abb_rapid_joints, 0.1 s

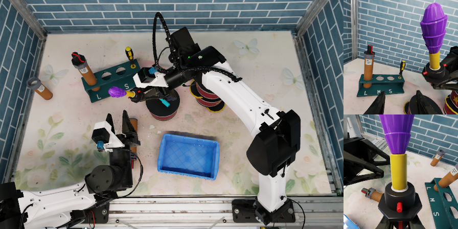R joints 34 119 111 -52 -60 -65, 314 82 236, -28 86 -42, 92 37 13, 20. L joints -64 75 16 74 -71 2, 253 146 230, 99 12 8, 10 -97 23, 45. Camera 10 -12 845, 37 1 -93, 0 -100 -1
T_ROB_R: MoveAbsJ [34.1,118.9,110.6,-51.6,-60.2,-65.0], vmax, fine, tool0;
T_ROB_R: g_MoveTo 19.8;
T_ROB_L: MoveAbsJ [-64.0,74.5,16.3,74.3,-70.9,1.8], vmax, fine, tool0;
T_ROB_L: g_MoveTo 45.0;

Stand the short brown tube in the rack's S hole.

T_ROB_R: MoveAbsJ [34.2,118.6,110.3,-52.0,-60.3,-64.9], vmax, fine, tool0;
T_ROB_R: g_MoveTo 8.3;
T_ROB_L: MoveAbsJ [-57.9,77.2,16.7,76.4,-75.0,-1.6], vmax, fine, tool0;
T_ROB_L: g_MoveTo 50.9;
